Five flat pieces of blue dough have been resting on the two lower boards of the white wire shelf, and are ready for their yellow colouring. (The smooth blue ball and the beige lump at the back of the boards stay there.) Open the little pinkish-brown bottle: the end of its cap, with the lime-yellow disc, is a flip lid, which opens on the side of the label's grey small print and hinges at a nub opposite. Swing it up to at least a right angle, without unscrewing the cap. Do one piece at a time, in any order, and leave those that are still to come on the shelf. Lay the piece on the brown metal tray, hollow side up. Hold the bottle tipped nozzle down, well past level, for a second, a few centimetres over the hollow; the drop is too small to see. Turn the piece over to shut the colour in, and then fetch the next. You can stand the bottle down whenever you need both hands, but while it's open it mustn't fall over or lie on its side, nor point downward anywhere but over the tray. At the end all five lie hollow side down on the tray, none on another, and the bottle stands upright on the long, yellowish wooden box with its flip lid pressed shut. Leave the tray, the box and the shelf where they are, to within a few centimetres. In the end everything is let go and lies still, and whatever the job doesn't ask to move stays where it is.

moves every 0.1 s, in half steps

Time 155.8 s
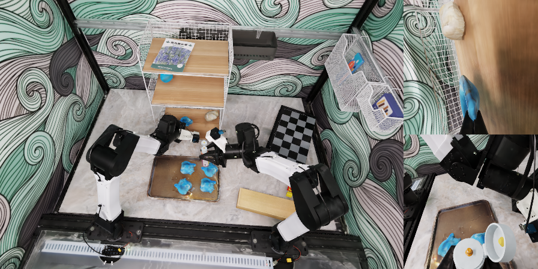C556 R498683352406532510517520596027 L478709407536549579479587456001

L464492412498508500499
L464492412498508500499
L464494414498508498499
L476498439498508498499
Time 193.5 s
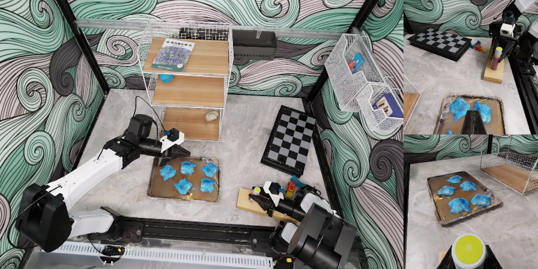C556 R546699320416523550551500586027 L489667342593536500501499400000

R502506500
R502504500
R502504500
R502504500
R502504500
R502504500
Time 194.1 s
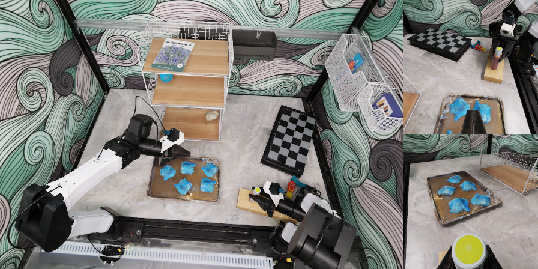C556 R546699320416523550551500586027 L489667342593536500501499400000

R502504500500500496535
R502504500500500496535
R502502502502500498529
R505478516511504507500
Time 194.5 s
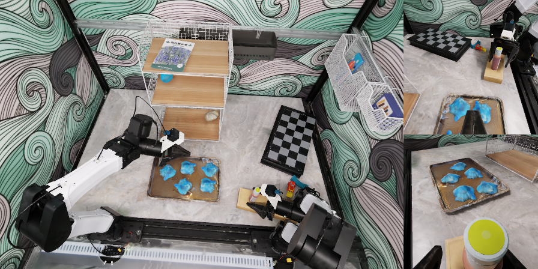C556 R546704317417532545549502587061 L489667342593536500501499400000

R503470522515506511500
R503468522515506511500
R503470522515506511500
R503448518515504511500
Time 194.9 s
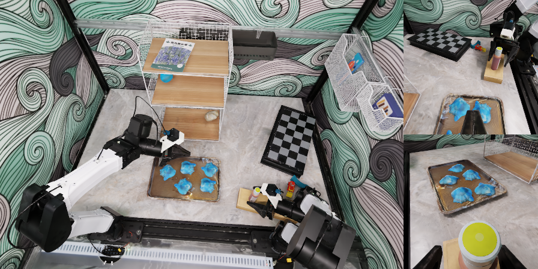C556 R546703318417531547550502587061 L489667342593536500501499400000

R501430514513504509500
R499414508509502509507
R494410498503502510507
R489410493495500514507
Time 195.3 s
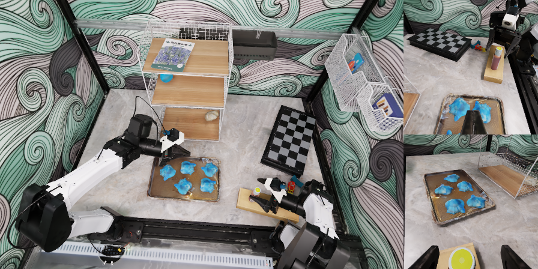C556 R548692321418529550550492586067 L489667342593536500501499400000

R489410491493500515500
R489436489493500515500
R489462489493500513500
R489484489495500512500
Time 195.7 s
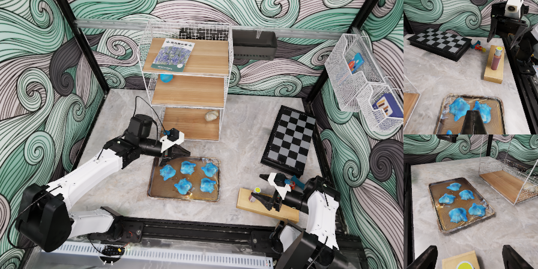C556 R547682320418528549550497586071 L489667342593536500501499400000

R492488495499500508500
R494490498500500506500
R496490498502502506500
R498492500500502506500
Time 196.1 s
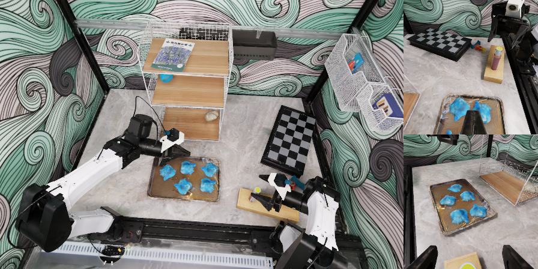C556 R547682320417527549551498586071 L489667342593536500501499400000

R498494500
hold
hold
hold
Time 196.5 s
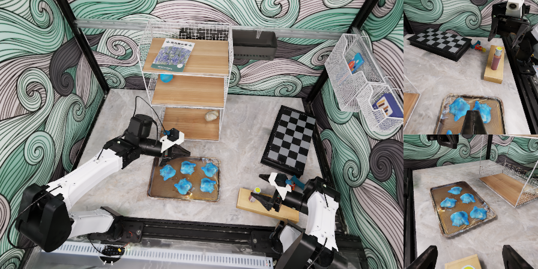C556 R547681320417525550551498586071 L489667342593536500501499400000

hold
hold
hold
hold
hold
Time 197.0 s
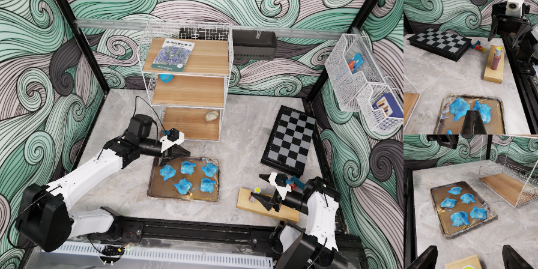C556 R547681320417525550551499586071 L489667342593536500501499400000

hold
hold
hold
hold
